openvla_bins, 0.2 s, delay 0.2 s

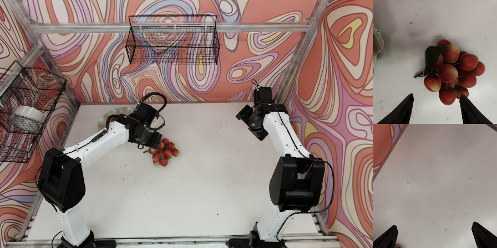R 268 6 894, 2 18 98, 69 71 -14, 95. L -151 76 909, 13 29 95, 95 25 -21, 61. Camera 883, -1 -63 -78

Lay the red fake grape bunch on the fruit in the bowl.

128 128 128 128 128 128 253 128 128 128 128 128 128 165
